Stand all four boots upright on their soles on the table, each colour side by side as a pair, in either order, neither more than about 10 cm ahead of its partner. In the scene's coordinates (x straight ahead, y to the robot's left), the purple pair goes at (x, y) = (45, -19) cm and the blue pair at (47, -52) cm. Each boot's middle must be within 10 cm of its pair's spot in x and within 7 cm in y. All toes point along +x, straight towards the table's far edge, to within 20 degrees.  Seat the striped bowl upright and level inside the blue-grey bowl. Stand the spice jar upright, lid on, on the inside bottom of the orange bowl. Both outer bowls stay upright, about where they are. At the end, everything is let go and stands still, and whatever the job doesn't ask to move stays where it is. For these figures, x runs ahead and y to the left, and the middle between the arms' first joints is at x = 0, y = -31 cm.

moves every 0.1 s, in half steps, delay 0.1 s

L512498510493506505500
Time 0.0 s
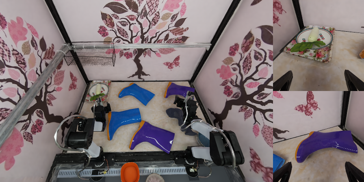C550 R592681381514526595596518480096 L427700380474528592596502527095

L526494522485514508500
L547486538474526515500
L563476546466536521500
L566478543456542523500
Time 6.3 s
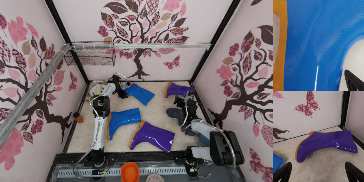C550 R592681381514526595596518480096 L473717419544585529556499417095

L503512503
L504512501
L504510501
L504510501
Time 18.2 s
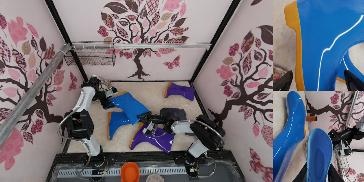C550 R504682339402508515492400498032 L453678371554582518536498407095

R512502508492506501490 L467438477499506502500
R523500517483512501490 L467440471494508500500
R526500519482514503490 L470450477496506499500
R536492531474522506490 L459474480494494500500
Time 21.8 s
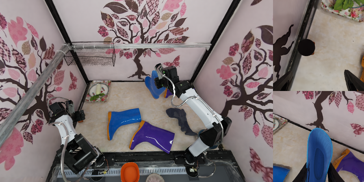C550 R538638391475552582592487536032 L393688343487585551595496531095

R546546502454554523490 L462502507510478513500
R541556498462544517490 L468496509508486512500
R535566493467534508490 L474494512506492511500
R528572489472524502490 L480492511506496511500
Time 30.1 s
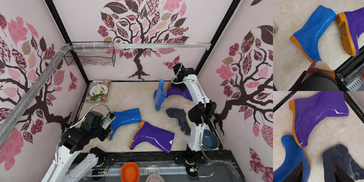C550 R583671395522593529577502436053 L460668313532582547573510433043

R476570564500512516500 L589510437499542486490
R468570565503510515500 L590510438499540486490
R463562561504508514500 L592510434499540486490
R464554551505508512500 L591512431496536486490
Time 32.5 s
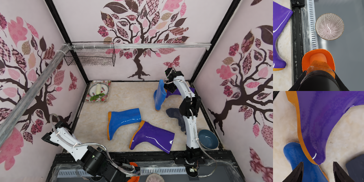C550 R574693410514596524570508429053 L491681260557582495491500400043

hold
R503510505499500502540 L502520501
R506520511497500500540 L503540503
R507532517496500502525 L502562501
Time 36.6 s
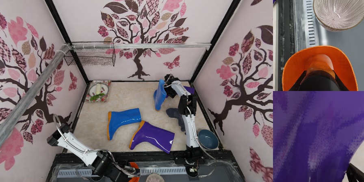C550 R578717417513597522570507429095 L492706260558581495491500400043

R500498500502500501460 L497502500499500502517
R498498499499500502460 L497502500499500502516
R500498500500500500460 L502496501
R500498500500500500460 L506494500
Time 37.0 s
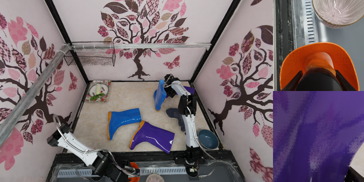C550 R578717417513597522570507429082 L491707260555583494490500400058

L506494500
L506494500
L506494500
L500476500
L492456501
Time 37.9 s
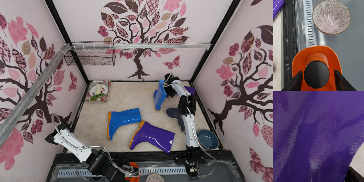C550 R578713417513597521570506429082 L490693259560580491490496401059

R467396490507496501490 L456406536505486510500
R471392472506492500490 L460412553501476508500
R486376464508482499490 L469420566496468507500
R497346473521474500490 L477426575493462505500
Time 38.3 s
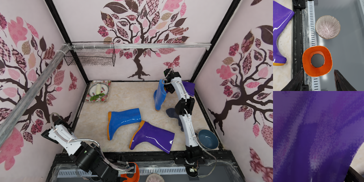C550 R573700417512596524572509431082 L486675262561579492496494400059

R503308484537466500490 L484436576492460503500
R505280485548462499490 L491440572489462501500
R504310493545470499490 L493466542492478503500
R510322479545470497490 L499468538493482502500
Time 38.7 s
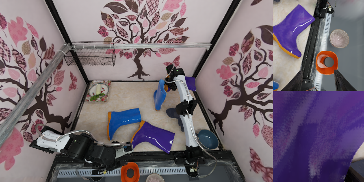C550 R572682414507594534581514443082 L486662276565576505522487403059

R513348466532466493490 L504464541490482499500
R508386475524472494490 L506468536493484499500
R505402491525482498490 L504480514
R501422496523490501490 L502498489497510503500
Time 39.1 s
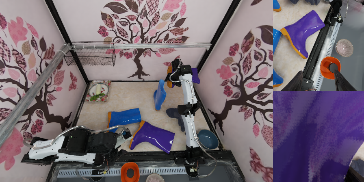C550 R574667411504590543588517456082 L486657284565575512536483408059

R497438500520494501490 L499502489499510504500
R497444500519496503490 L502500491500506503500
R499442502519496503490 L501500493
R499444502519496503490 L501498496
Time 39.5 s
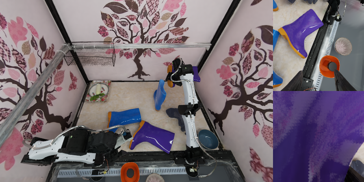C550 R574665410504589545589517458082 L486657283565576510534483407059

R499450502516498503490 L500496497
R500466506511500502490 L501496498
R501488511507500501490
R500508516
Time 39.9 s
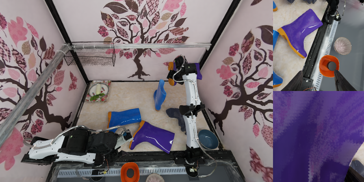C550 R574656408502586551590521461082 L486656283564576509533483407059

R498518514
R498520511
R496522510
R498522509
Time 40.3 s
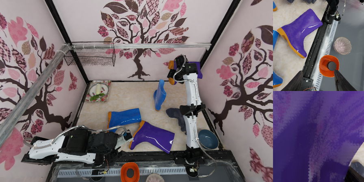C550 R574655409502585553590522461082 L486656283564576509533483407059

R498522506
R498522506
R499514502
R500506500
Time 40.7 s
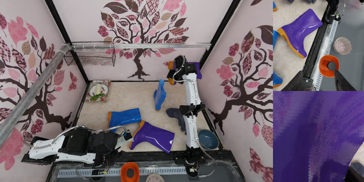C550 R574657410502586552590522461082 L486656283564576509533483407059

hold
hold
hold
R496484483503490497490 L505488512496494499527
R488466474504480495490 L509478523493488496527
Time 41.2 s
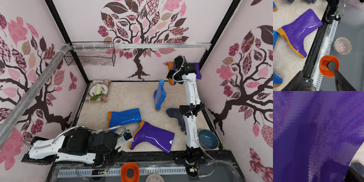C550 R574658410502586551590521461082 L486656283564576509533483407065

R490466475504482495490 L507478522493490496515
R494468479504488498490 L504488511496496499500
R497468482506494500490
R499468483506496500490
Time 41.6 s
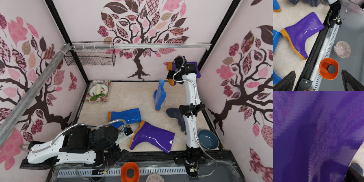C550 R574658409500586550592519467082 L488654286565575510537480409085

R499468483506498500490
R499468483506498500490
R500468484507500501490
R500468487507500501490
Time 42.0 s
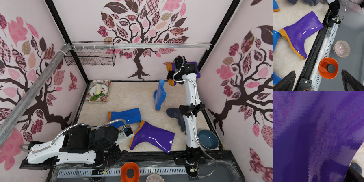C550 R574658409500587550593518468082 L488654285565575509536480409085

R501468490509500502490
R500472494509500502490
R498480499507500501490
R499490502
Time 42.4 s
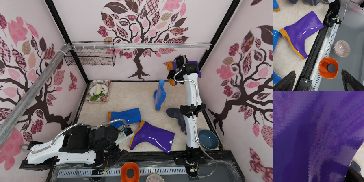C550 R574655407500586551593519468082 L487654285565576510537480409085

R497496503
R499496504
R499496504
R497496503
R497496503
R497496503
R499496504
R500496503
R500496503
R500496503
R500496503
R500496503
R500496503
R500494503
R499492502
R497486497503494500490
R494476492504488498490
R490464484505478497490
R486452470505470497490
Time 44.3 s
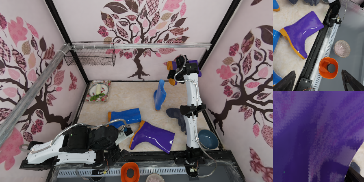C550 R574654407499585552594519470081 L487654285565576510537480409085

R484444457505464494490
R482450447502458491490
R481468439498452487490
R478488431493448486490
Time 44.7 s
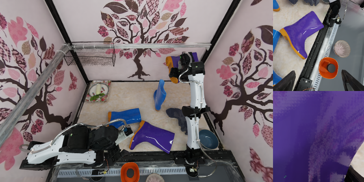C550 R572641401492579561597519487081 L487654285565576510537480409085

R477510422489446485490
R477532417487446484490
R476542418492446485490
R472538434503444487490
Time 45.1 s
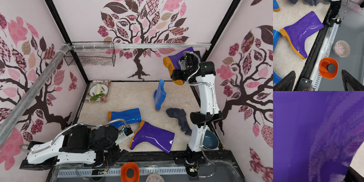C550 R571633387485579559599511510081 L487654285565576510537480409085

R472544447506446490490
R472566450499450489490
R474582451494456489490
R477588456491462492490
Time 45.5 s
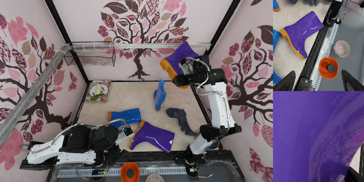C550 R569628375476573564594502533081 L487654285565576510537480409085

R479588466488468495490
R480586477484474497490
R482584490482482500490
R486590498479488500490
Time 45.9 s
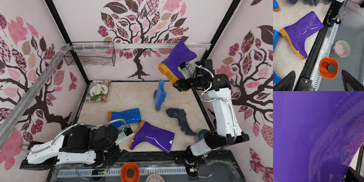C550 R568627370472571565590495544081 L487654285565576510537480409085

R487594497476492503490
R488594495475492502490
R488590495473492503490
R490586494476494503490
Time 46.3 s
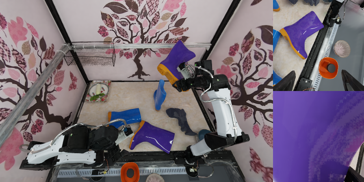C550 R568628370470570564588495546081 L487654285565576510537480409085

R494582495476496500490
R497578495476498500490
R500568497479500497490
R501558496481500497490
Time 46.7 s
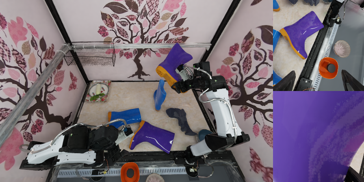C550 R566632370467572561587498549081 L487654285565576510537480409085

R501546496486500498490
R503530497490502499490
R501516498493502499490
R501506498
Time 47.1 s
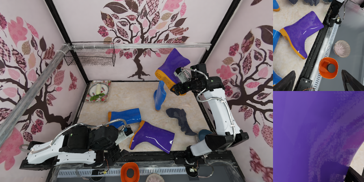C550 R566638369468576557587500549081 L487654285565576510537480409085

R501504498
R501504498
R501504498
R503504500
R503504500
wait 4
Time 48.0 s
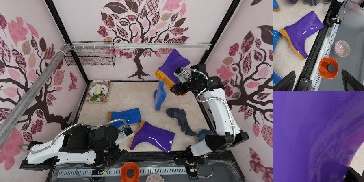C550 R566638369468576556587501549081 L487654285565576510537480409085

hold
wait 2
R494502492503488500490 L502484513494494495500
R487502478506478500490 L505466528488486492500
R474508457510460501490 L505442544475478483500
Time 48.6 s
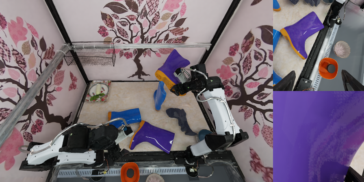C550 R566639369468577555587501549081 L488652287565575511540478411085

R464510435516444503490 L503430545464480480500
R457508421523434501490 L505434549458480475500
R454500418531428501490 L510438546454486471500
R453506423535426499490 L516450558455490469500
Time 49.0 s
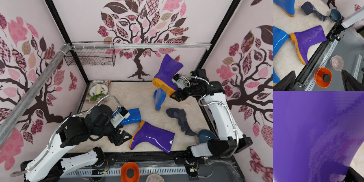C550 R564644360458577549575499566081 L488640301571568517555461427085

R456518425535424496490 L520454572458490469500
R461534429533426492490 L512460587465488467500
R464546432532426491490 L506462595469488468500
R467560437530426489490 L491468603475486468500
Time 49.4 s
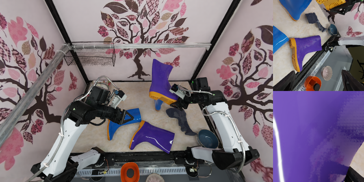C550 R561649350447573543550486586081 L489635319577562516560440447085

R467568440528426489490 L482464603482486466500
R466578447526426491490 L468472604485484466500
R467584450522428493490 L461476609486484467500
R465580452520432496490 L478486590492488472500
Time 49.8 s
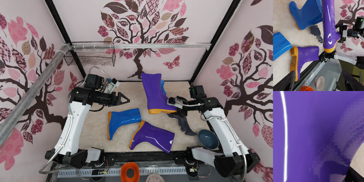C550 R560662343443575534520473594081 L483632340581554523558427465085

R465572452517436499490 L501494569497494476500
R467550456513448506490 L528500535500500482500
R471536460509458508490 L540504518500504487500
R473516464504470511490 L534504506501506490500
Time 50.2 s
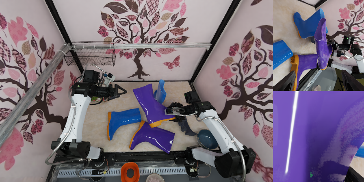C550 R558674340441577525494465593081 L481632352584547528554421471085

R476504466500478513490 L524498500501504493500
R476500466495484515490 L513498498500502494500
R478500465493486515490 L508498494
R479502463490488515490 L509500489500504497500
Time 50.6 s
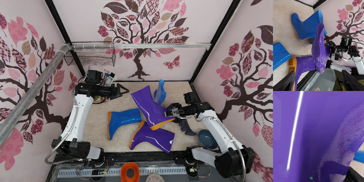C550 R558675341440576525487460591081 L484632354585545528552420470085

R480502462488490514490 L509500489500506497500
R482502466488492514490 L508500488500506497500
R485500471489494509490 L506496490
R490500481491496508490 L504496493
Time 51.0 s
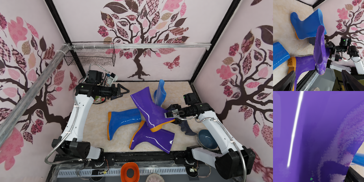C550 R556676338437575522485461591081 L485633353585545527552420470085

R494500489493498505490 L502496494
R498500496 L501498496
hold
hold
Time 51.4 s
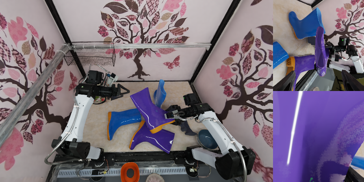C550 R555675336434573518485464592081 L485632353586544526550419470085

R503502503
R502502504
R502502504
R502502504
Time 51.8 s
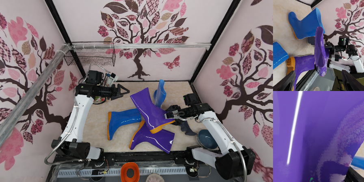C550 R555675336434573518485464592081 L485632352586544526550419469085

R502502504
hold
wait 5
L522512508499498502500
L544522514499496504500
